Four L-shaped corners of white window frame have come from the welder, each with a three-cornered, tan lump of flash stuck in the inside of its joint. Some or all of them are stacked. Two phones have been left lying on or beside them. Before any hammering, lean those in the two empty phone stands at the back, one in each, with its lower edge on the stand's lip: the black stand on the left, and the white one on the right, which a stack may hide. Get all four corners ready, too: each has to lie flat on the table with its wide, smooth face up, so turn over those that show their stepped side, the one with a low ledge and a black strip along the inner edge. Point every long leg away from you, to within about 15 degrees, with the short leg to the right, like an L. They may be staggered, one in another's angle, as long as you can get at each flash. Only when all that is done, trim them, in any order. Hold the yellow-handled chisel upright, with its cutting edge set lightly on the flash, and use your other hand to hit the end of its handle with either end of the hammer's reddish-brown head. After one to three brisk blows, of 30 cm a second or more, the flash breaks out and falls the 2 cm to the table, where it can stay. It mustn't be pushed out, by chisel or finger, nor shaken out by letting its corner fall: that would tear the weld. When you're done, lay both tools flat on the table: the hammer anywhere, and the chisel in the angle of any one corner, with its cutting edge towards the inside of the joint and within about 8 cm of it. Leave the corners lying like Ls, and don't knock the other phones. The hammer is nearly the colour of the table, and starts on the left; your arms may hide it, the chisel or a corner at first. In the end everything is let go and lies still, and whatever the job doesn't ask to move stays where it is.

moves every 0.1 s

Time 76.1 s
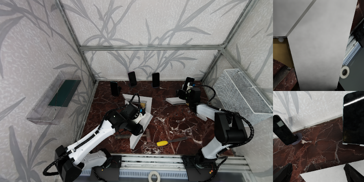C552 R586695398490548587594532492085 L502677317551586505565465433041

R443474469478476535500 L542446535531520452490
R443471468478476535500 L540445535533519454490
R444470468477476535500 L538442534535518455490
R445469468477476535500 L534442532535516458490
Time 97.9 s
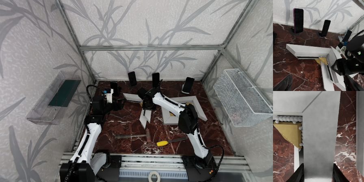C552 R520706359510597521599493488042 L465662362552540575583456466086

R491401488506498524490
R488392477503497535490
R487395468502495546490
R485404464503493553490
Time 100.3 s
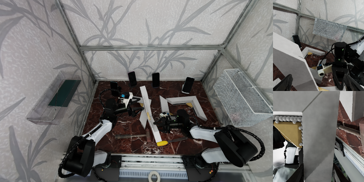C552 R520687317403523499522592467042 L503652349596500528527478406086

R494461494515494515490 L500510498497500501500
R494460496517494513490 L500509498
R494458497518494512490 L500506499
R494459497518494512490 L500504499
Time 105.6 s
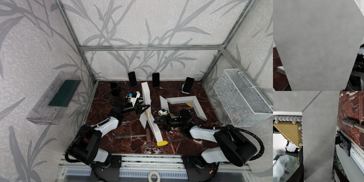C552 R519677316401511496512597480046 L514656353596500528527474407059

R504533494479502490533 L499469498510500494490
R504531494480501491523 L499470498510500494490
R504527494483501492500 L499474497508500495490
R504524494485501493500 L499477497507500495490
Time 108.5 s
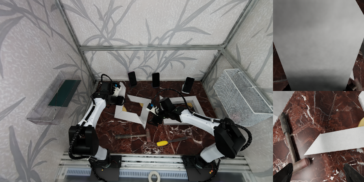C552 R520703340435573519535507594083 L463679372537584541591476467059

R497508510524470475500 L445554487461484527490
R499508509523470475500 L446552485460483526490
R500508508521469475500 L452553482462483523490
R500508507519468475500 L458555478463484520490
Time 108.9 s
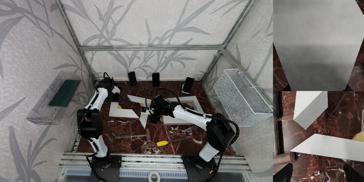C552 R519704345445581520509482598083 L450690380512596526599491486059

R500508507518467474500 L470556469469489514490
R501508507517466474500 L480554464474493509490
R502508506515466474500 L489545462479497505490
R503508505513465474500 L493543463482499503490
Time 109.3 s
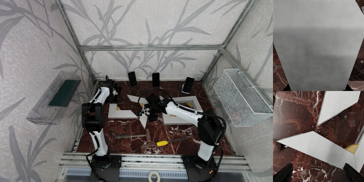C552 R517706352460589520468465588083 L444702381500599514600501497059

R503508505512465473500 L495536464482500502490
R504508504511464473500 L496530464482501501490
R504508504509464472500 L497523464483501501490
R505508504508463472500 L497520463483501501490
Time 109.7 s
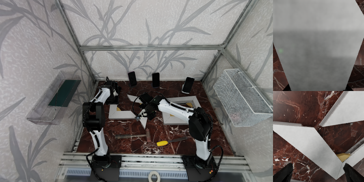C552 R515706356472594521438465570083 L443706381499599514600501498059

R505507504506464472500 L497520462482501501490
R507507503505464472500 L497521460481501500490
R507507502504467473500 L497518462482501500490
R508506501502470474500 L498514467485501500490
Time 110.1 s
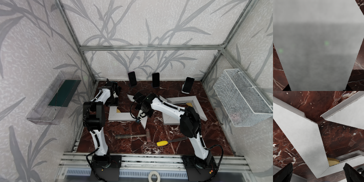C552 R511707362487597522410479539083 L443710377499600508600502498059

R510506499501476477500 L499507474488501500490
R511504498500481480500 L500502482492501500490
R513503495498487485500 L500500487494501500490
R512502494498492489500 L500500492496501500490
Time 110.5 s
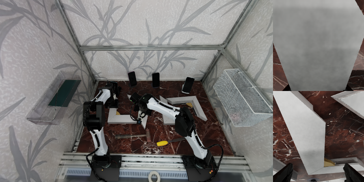C552 R510708364495597523403490522083 L442711373498600501600502497059

R511501493498495492500 L500500495
R510502493497497493500
R509502493497498494500
R509502493497498494500
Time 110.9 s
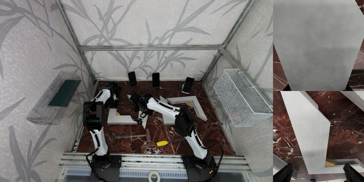C552 R511708363498597523402493520083 L442711372498600499600502497059

R507501494498498495500
R505501496499499497500
R502501498
hold
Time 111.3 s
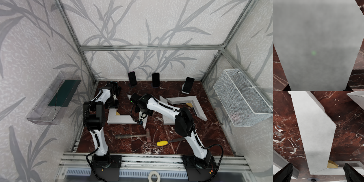C552 R513708362501598522402496519083 L442711372498600499600502497059

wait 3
R501510503 L500504501
R502519505 L500510501
R504532507 L500514500499499500490
R505541509 L500518500
R504539511 L499519499
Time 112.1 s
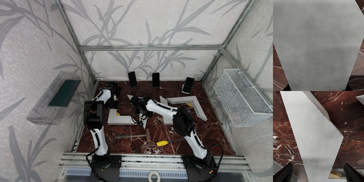C552 R513717362502598521402498518083 L443715372498600498600502497059

R504533513 L499518499
R502519512 L499515499500499500490
R501509508 L498513499499499501490
R501504505 L498512499
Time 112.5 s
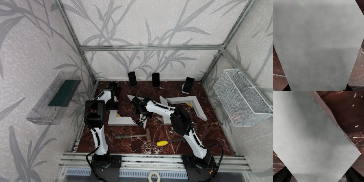C552 R513722365501598521402497518083 L442719372498600498600502497059

R502504503 L497512497
R503504502 L497511496
R504504501 L498511496
R504503501 L498510495498499502533
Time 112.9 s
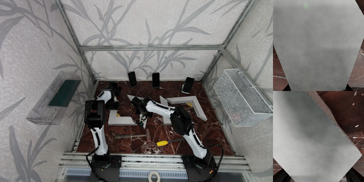C552 R514723365501598522402497518083 L442719373499600498600501497064

R503502501 L498510495498499502533
L498510495498499502522
L498509496
L498507497
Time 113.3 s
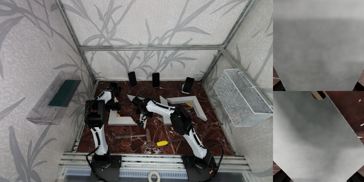C552 R514724366501598522402497519083 L442720372498600496600502497091

L499504500
L501496502501499500500
L502490503502499499500
L502490503
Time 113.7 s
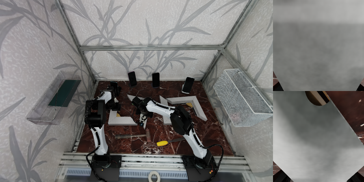C552 R514724366501598522402497519083 L442721371498600496600502497091

L502490503
L502490503
L502490503
L502490503
L502490503
L502491504
L502491505
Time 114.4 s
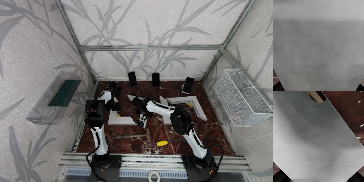C552 R514724365501598521402497519083 L442721371498600495600502498091

L501492505
L501493503
L501496502
hold
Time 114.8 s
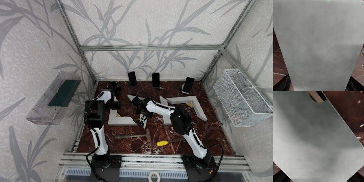C552 R514724365501598521402497519083 L442718372498600498600502498091

hold
hold
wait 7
R500499500500500500461
R500499500500500500461
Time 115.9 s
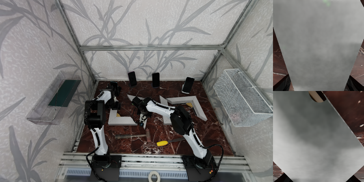C552 R514724365501598521402497519062 L442718372498600498600502498091

R500499500500500500479
R500499500500500500486
R500499501500500500486
R499499501500500500486
R500489500 L500492499
R500479500 L500483499
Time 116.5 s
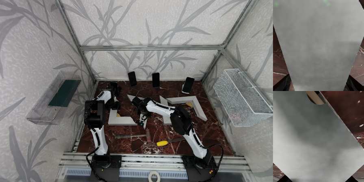C552 R514724365501598521402497519059 L442717372498600498600502498091

R502465499499500499490 L500469499
R503452498 L500458498
R502443500 L507451497509508499500
R501440502502500500490 L514449495517515498500
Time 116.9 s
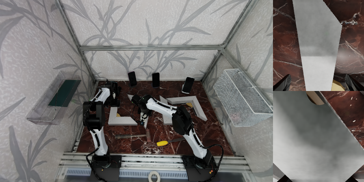C552 R516715363504599516402501519059 L442706374499600503600502496091

R504433500503505502490 L522459492524523498500
R506429498504510504490 L529472494528529498500
R517433488503522507490 L532485496530531498500
R526434479502533510490 L531488499531531498500
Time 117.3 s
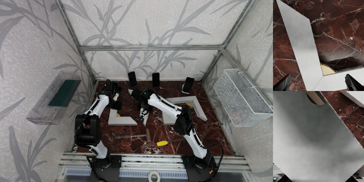C552 R517698362502599517404498528059 L451696367505597526596503472091

R533440474502541511490 L531486502533531497500
R536448473501545511490 L532481504535532497500
R532465478500547510490 L534479504536532496500
R526478483499547509490 L536477504536533496500
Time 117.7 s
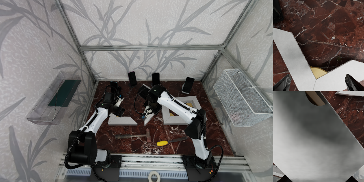C552 R529684351501599515423491563059 L460693362519586547585510448091

R519488488498547508490 L537476503537533496500
R516492491498547508490 L538475502537533496500
R513493494499547508490 L539473499538534495500
R512493496499547508490 L540470498539534495500
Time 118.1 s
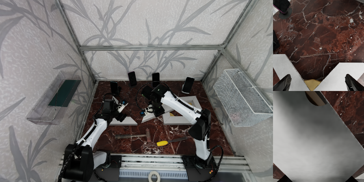C552 R535685345502600509457492590059 L469689358539569561567524430091

R510493497500547507490 L540469497540534495500
R509494498499547507490 L541467495541534495500
R508496497499547506490 L540466493541534494500
R508496498498547505490 L539465490542534494500
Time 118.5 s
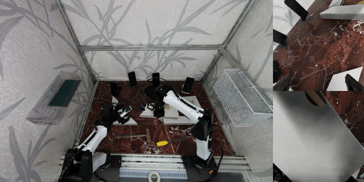C552 R538686341502600505499495600059 L480685354560548563546543423091

R508496497498547504490 L538464487542534494500
R508496498498547504490 L538465485542534495500
R508498497498547503490 L537469483541534495500
R507499498497547502490 L536472480540534495500
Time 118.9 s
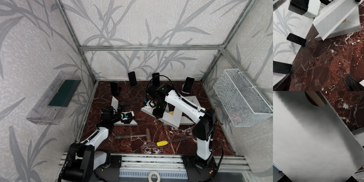C552 R540687338502600501541499591059 L489679349580526553526565429091

R504501501497548502490 L534474477540534495500
R502505503497548502490 L533475475540533495500
R499511507496547501490 L532478474539532495500
R496516510495547500490 L530480474537531495500
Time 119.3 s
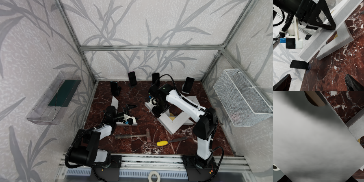C552 R540689337501600497576501565059 L499676343594510531510582444091

R489524517494546500490 L527480477535529495500
R484535522492546499490 L524479481533526495500
R481545524491540498490 L519481484529521496500
R479546525492534498490 L515486484524517496500
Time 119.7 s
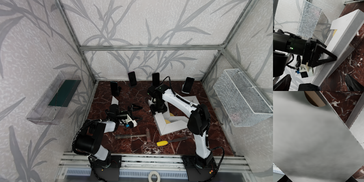C552 R535700341502599489595501530059 L506672338600501509502594465091

R484541518493523497490 L508491488517512497500
R489537512494516496490 L504495492511507498500
R494530506494510496490 L502497495508504499500
R496526502494507497490 L501498496506502499500
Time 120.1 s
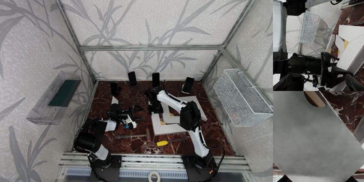C552 R532712344505598483599497517059 L507671336600499503501596472091

R497516501496505498490 L501498497505502499500
R498508501497504499490 L501498497504502499500
R498502500497503500490 L501499498503501499500
R498502500497503500490
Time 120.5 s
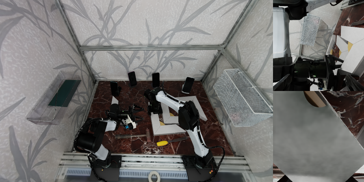C552 R531714345506598482599497515059 L507670335600498501502597476091

R499502499497503500490
R500503498497503499490
R501503498497502499490
R501502498497502499490
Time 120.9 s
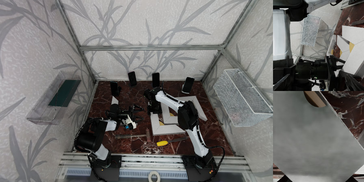C552 R530715345505598481599497514059 L507670335600498501502597477091

R501500498
R502498498
R501498498
hold
